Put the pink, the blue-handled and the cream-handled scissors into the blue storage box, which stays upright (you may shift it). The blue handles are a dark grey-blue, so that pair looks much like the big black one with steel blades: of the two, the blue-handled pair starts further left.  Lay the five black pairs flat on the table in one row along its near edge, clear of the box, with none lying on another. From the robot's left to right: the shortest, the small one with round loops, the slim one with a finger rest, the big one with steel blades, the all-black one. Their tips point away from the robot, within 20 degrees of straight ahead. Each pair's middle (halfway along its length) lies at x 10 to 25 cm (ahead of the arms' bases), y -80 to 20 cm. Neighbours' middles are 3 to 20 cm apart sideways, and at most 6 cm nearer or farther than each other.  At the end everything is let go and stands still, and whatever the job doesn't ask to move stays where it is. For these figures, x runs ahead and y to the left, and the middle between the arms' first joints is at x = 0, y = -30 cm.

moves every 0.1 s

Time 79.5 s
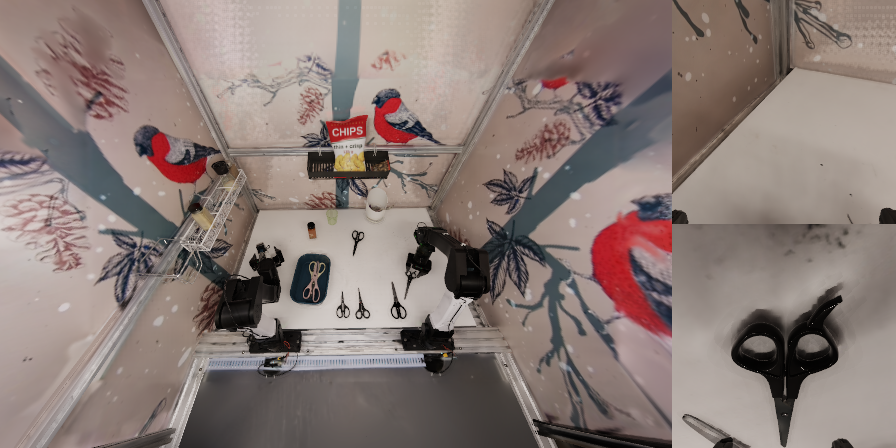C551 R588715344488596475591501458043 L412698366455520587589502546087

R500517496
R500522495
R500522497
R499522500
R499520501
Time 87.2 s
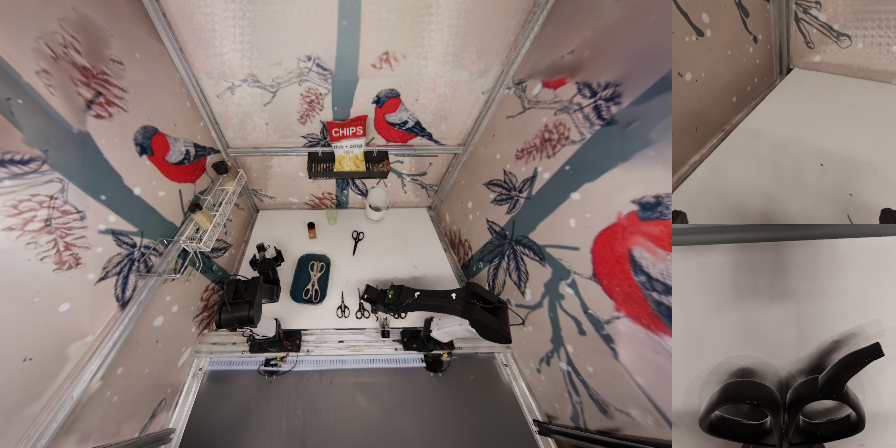C551 R548724312503597526400503502020 L412698366455520587589502546087

R500500499499499500518
R500500499499500500515
hold
hold
hold
R500486499
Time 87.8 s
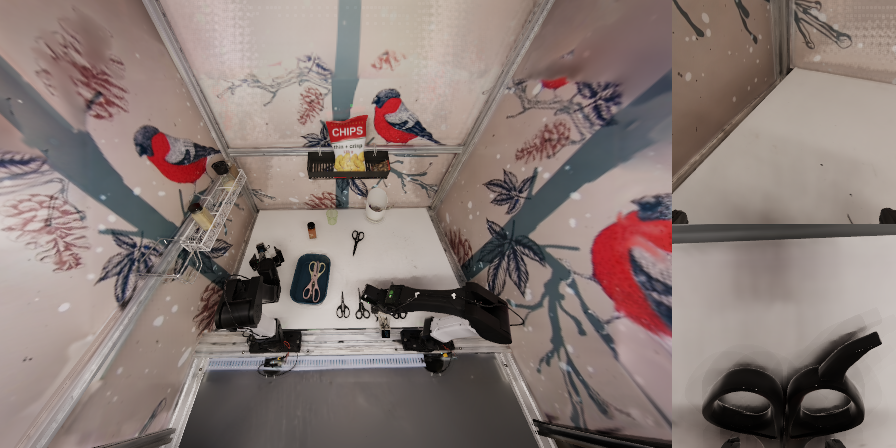C551 R548724312504597526400503502036 L412698366455520587589502546087

R500471498
R495453509501514505500
R491442520502528509500
R490457535502548513500
R492477544502561515500
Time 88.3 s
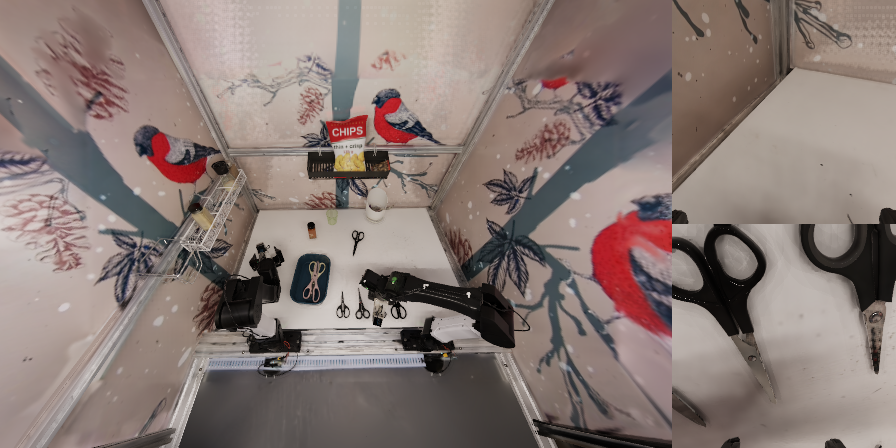C551 R544708321501596528405492530036 L412698366455520587589502546087

R493496548501569516500
R489500551502573519500
R483495555505575523506
R478492558508577525506
R476492560510578526500
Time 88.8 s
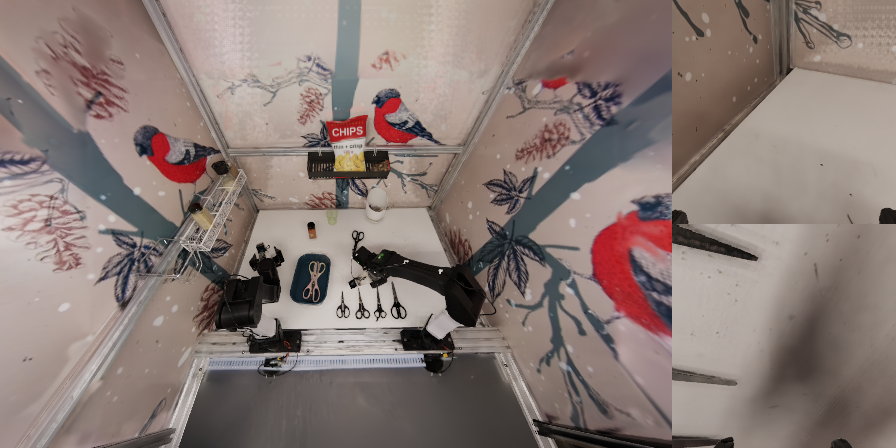C551 R540709341507596526468478592042 L412698366455520587589502546087

R477493559510578526500
R478494559510578526500
R479493560511578526500
R480493560511579526500
R483494559510579526500
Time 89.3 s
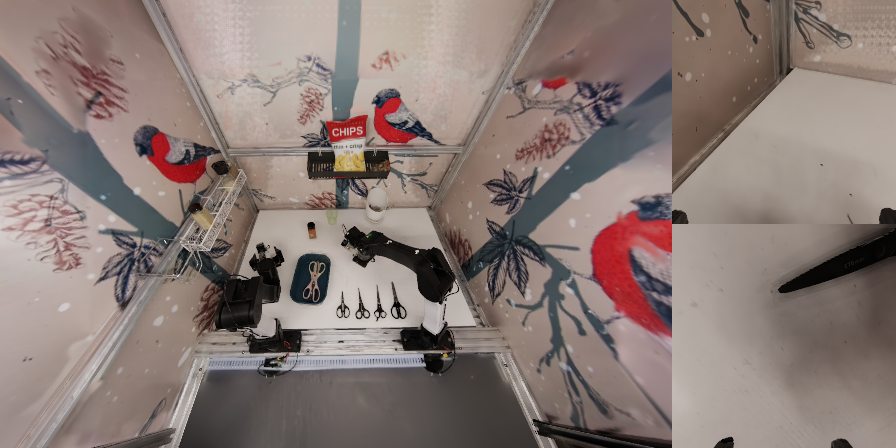C551 R531709364506595530561473574042 L412698366455520587589502546087

R485495558510579526500
R486495557510579526500
R489502553509573524500
R491509549509567522500
R498517535506547514500
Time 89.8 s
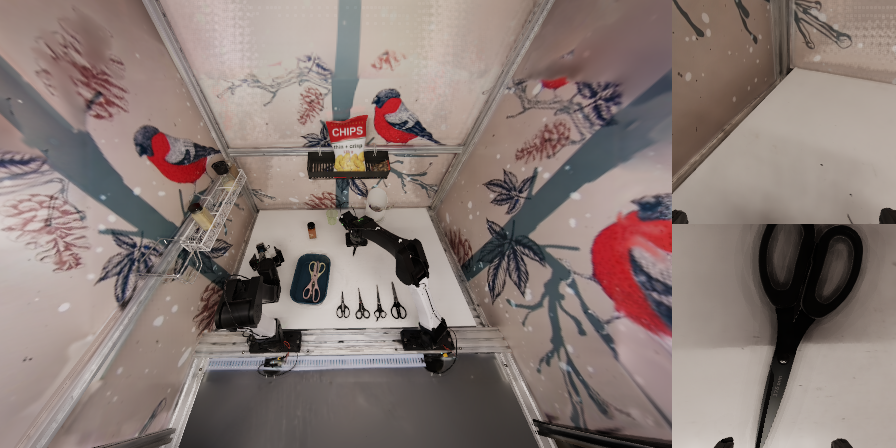C551 R523711386506594534600494497042 L412698366455520587589502546087

R502522523504530508500
R504515512503516503500
R501505509504509502500
R498499509505506501500
R498499508505504501500
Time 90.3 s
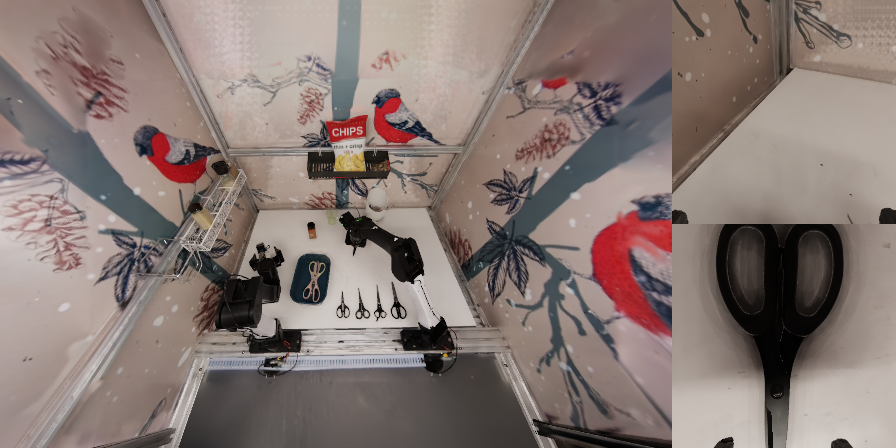C551 R525716389509594532598498480042 L412698366455520587589502546087

R499498508504503500500
R499499508504503500500
R499499507504502500500
R499499506503501500500
R499499505
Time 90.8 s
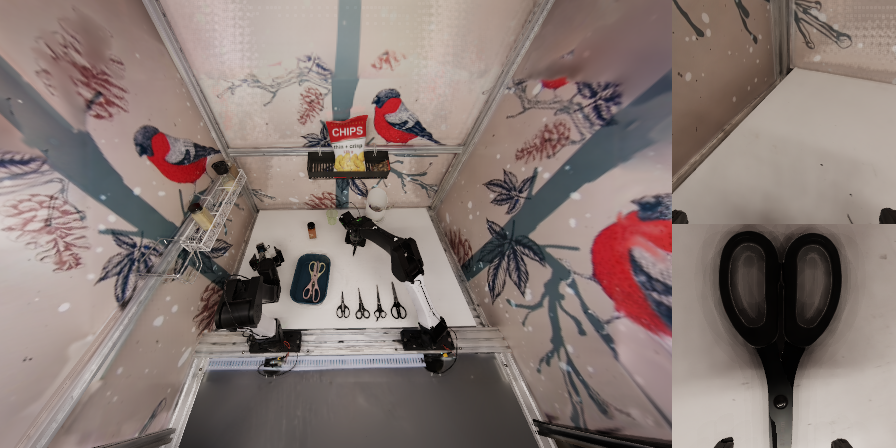C551 R524716390509593535597499477042 L412698366455520587589502546087

R500500502
hold
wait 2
R500504502
R500510504
R500516506
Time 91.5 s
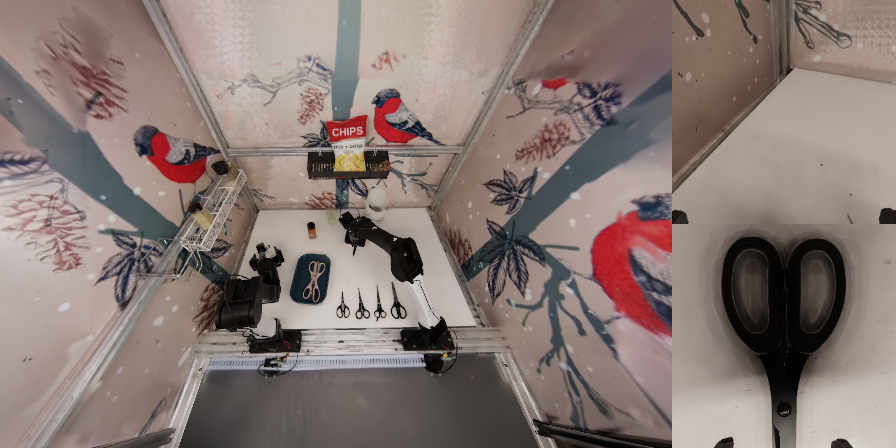C551 R524717391509593536597499477042 L412698366455520587589502546087

R501520506
R503520506
R503519505
R503518503
R503520502
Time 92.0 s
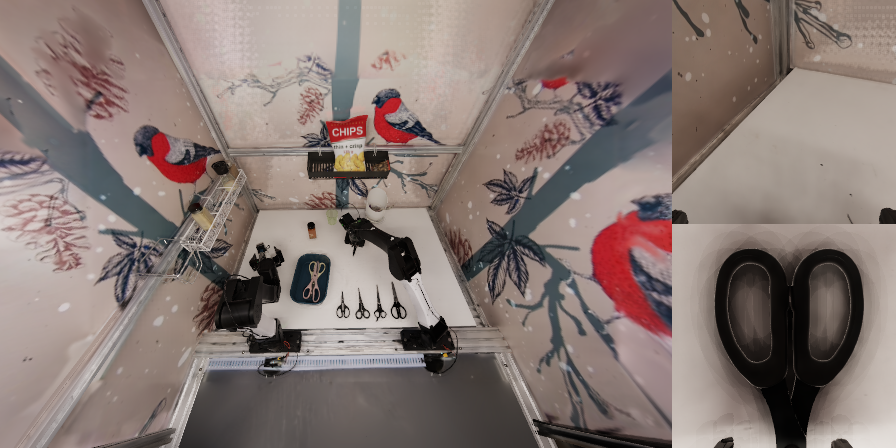C551 R524722395509592537597501476042 L412698366455520587589502546087

R503516499498498499500
R503513498498498499500
R503509496498498499500
R502507496498498499500
R502507496498498499500
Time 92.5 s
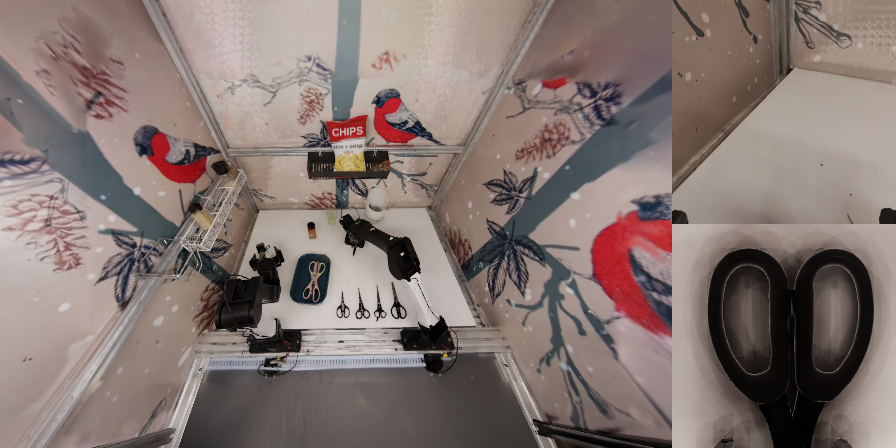C551 R524724395509592537597501476042 L412698366455520587589502546087

R503506496498498499500
R502505496
R501503497
R502503496
R502503496
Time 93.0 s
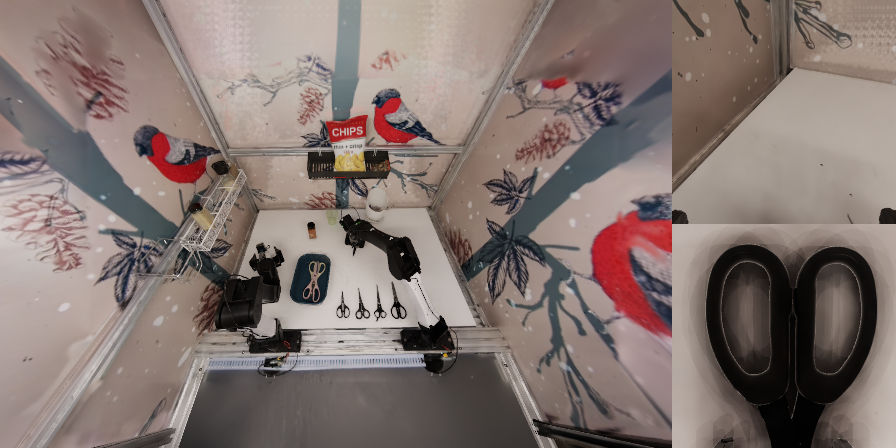C551 R524725395509592538597500477042 L412698366455520587589502546087

R502503496
R501503496
R502503496
R502503496
R501503496
R501503496
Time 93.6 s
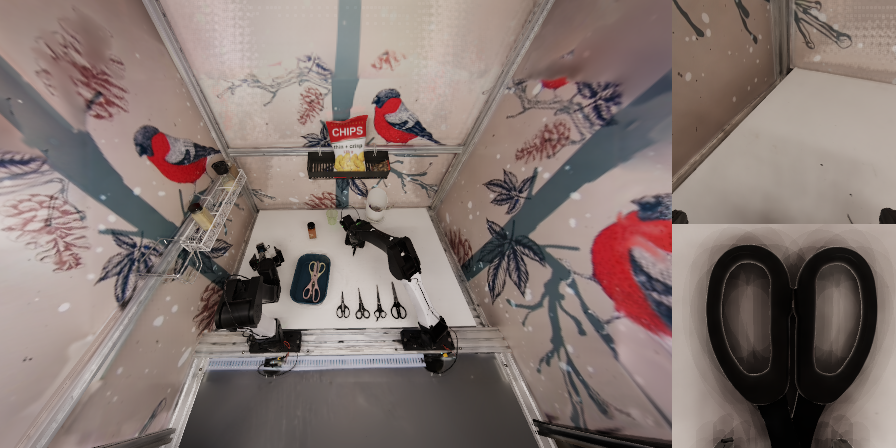C551 R524725395508592538597500477042 L412698366455520587589502546087

R501503497
R501503496497500499460
R501503497498500499460
R502502498498500499480
R502502499499500499483
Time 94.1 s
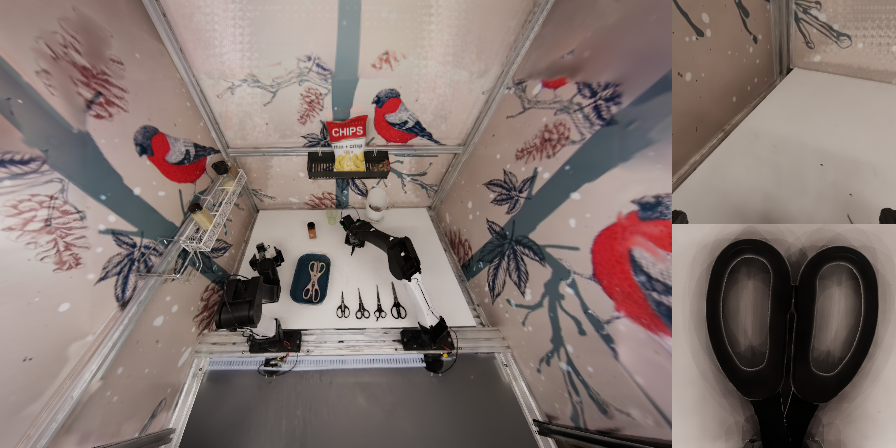C551 R524725395508592538597501478018 L412698366455520587589502546087

R501502499499500499483
R501502499499500499483
R501487498
R500473497
R499458497
R495445501503501502490
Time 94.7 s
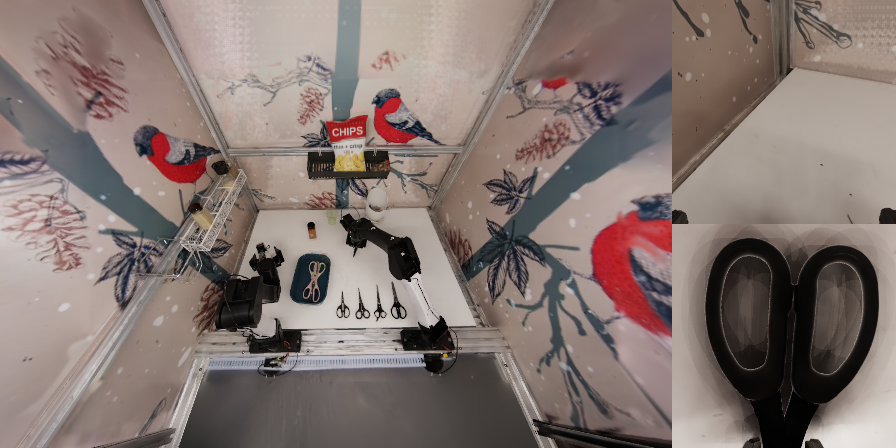C551 R527721391512595530597494478018 L412698366455520587589502546087

R492450507506501504490
R491462509507501504490
R493476507507500503490
R492480508507500504490
R491479512509501505490
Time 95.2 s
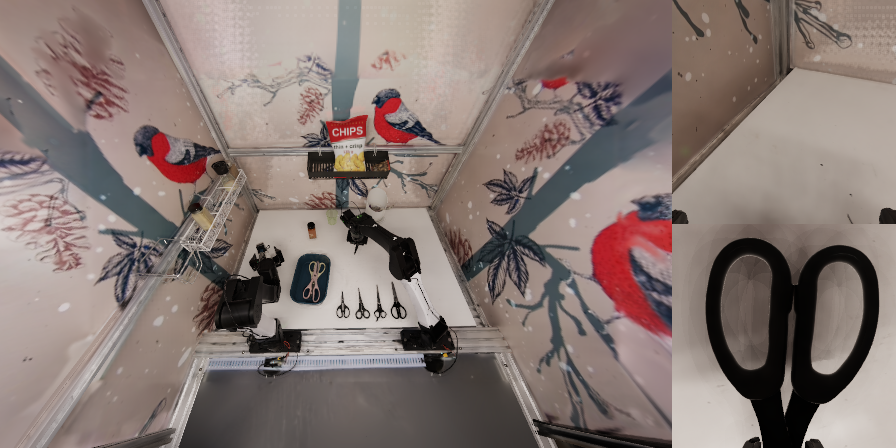C551 R528715390514595528597493478018 L412698366455520587589502546087

R490479513509501505490
R490480513509501505490
R491480512508501505490
R493482510507500504490
R495484507506500503490
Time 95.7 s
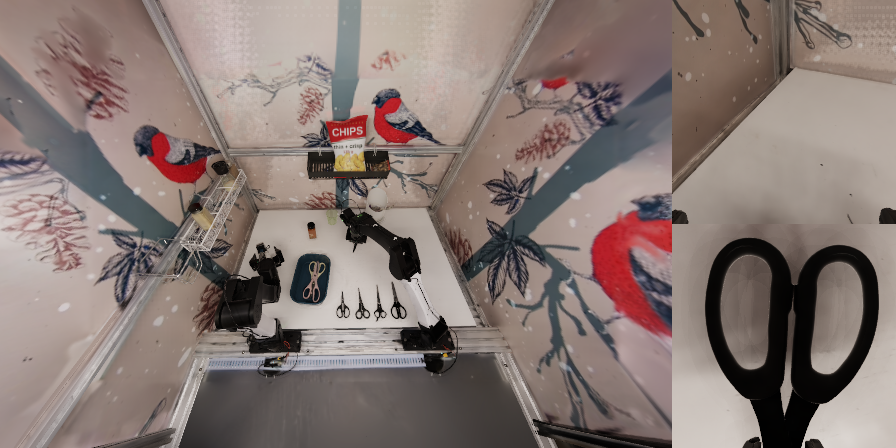C551 R526714393511594533597497477018 L412698366455520587589502546087

R497487503504500502490
R499490501
R500495499
R501501499
R502504499
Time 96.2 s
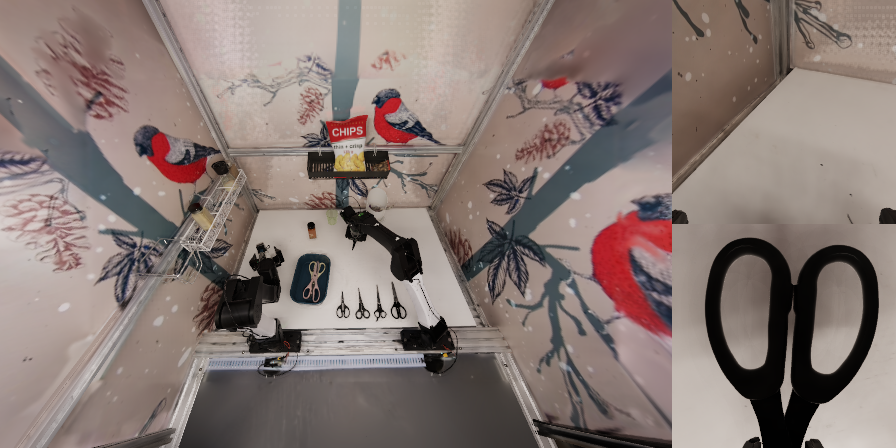C551 R525710394508593536597501477018 L412698366455520587589502546087

R502505499
R502505499
R502505499
R501505498
R501505498
R501505498
R501504498
R506505490498508500490
R512505481496517500490
R521504465496533501490
R527496455497545502490
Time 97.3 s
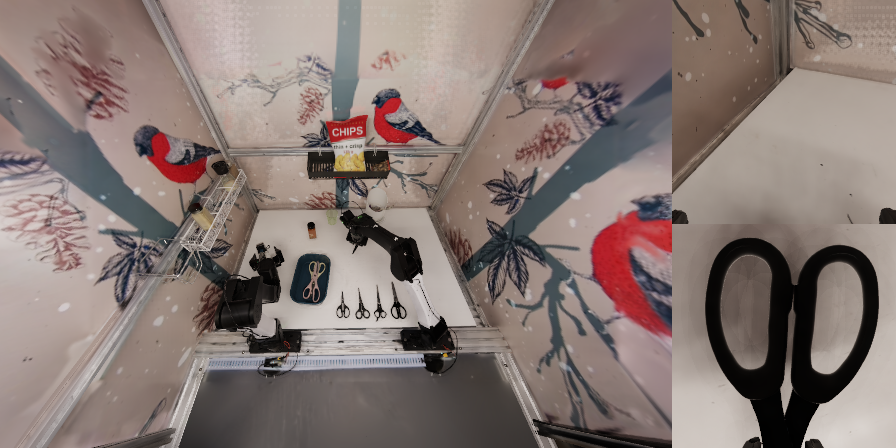C551 R529714387516594529591497460018 L412698366455520587589502546087

R534491446500556501490
R537488444503563500490
R540502450505559498490
R541516457506553496490
R534525474504537496490
